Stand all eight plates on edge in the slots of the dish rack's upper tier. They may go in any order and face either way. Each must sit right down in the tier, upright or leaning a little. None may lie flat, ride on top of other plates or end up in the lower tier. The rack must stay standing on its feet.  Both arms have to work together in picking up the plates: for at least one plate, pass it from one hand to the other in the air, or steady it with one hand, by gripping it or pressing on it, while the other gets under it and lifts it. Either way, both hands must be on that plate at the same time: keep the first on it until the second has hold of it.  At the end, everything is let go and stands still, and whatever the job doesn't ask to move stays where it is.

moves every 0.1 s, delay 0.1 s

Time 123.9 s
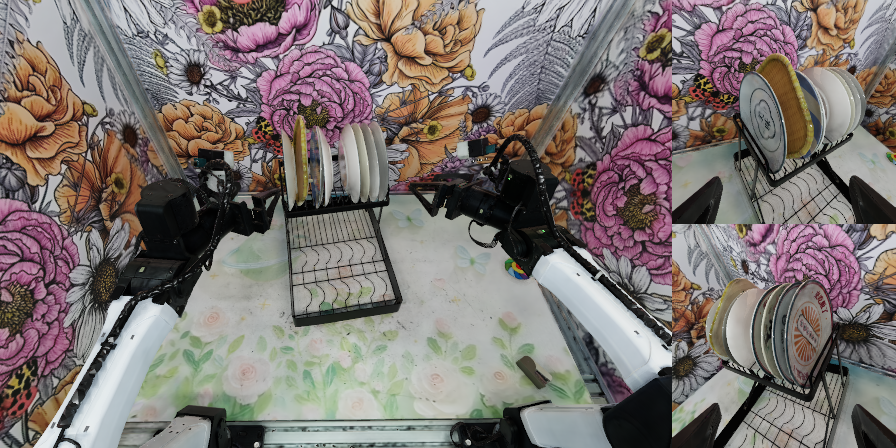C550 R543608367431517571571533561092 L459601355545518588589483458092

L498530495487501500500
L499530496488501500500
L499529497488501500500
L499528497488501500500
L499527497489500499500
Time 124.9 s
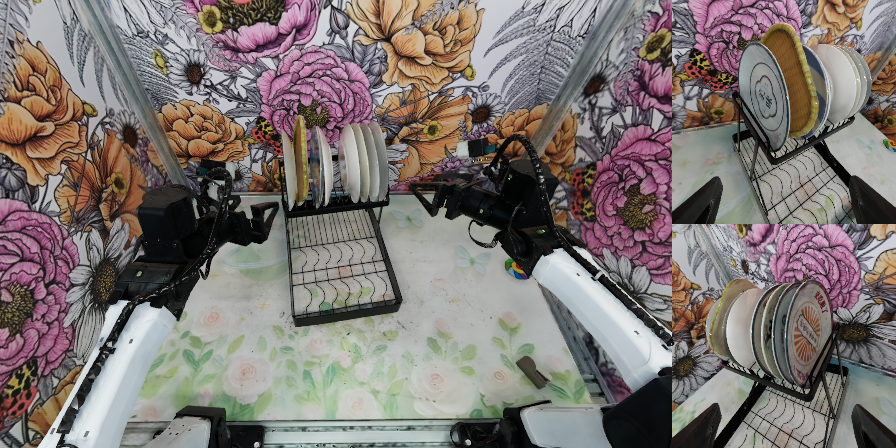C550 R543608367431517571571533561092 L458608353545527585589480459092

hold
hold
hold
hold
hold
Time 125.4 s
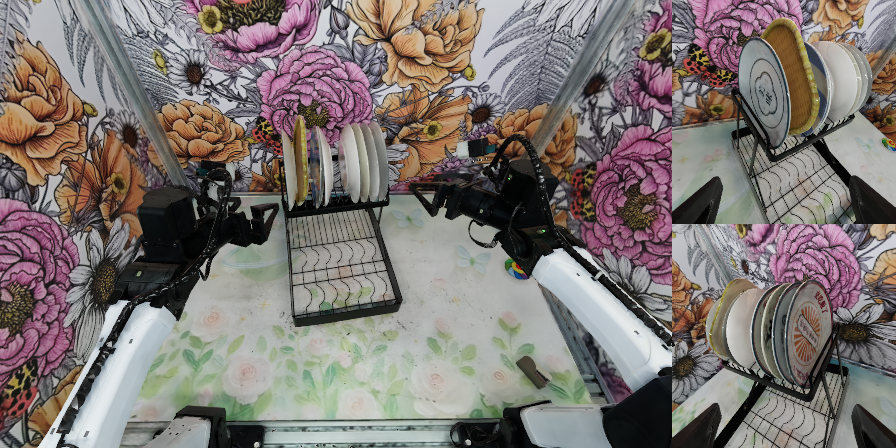C550 R543608367431517571571533561092 L458609353545528585589479460092

hold
hold
hold
hold
hold
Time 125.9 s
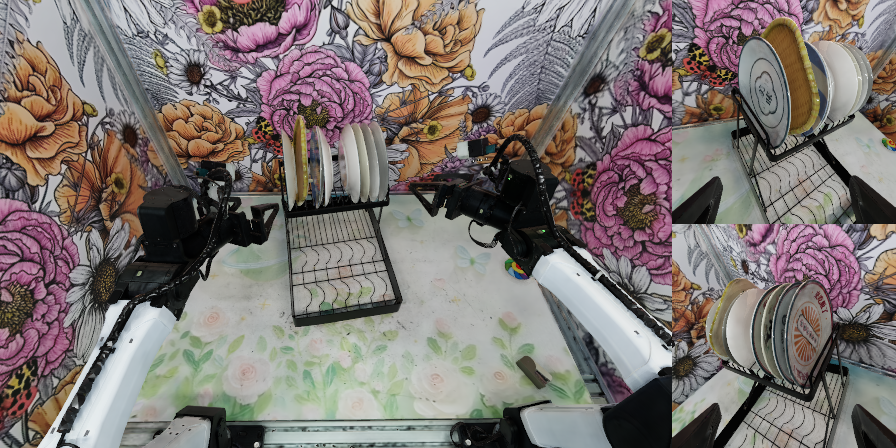C550 R543608367431517571571533561092 L458609353545528585589478460092

L500498501
L500498501
L500498501
L500497500
L500497500
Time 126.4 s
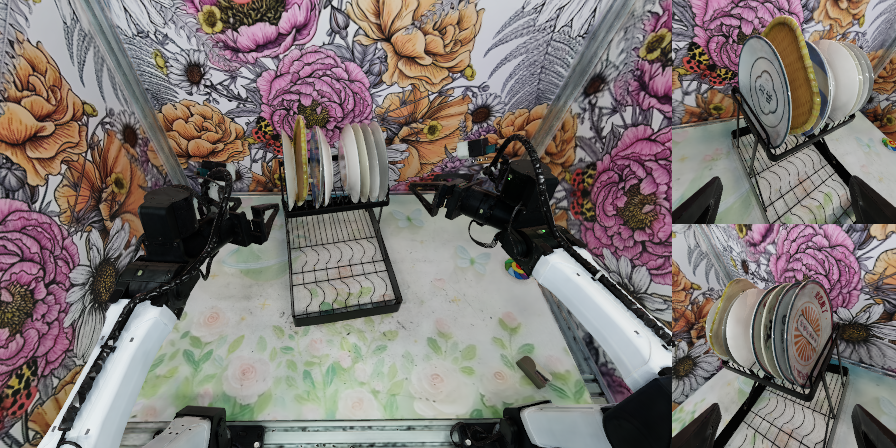C550 R543608367431517571571533561092 L458609353545528585589478460092

L500497500
L500497500
L500497500
L500497500
L500497500
L500497500
L500497500
done
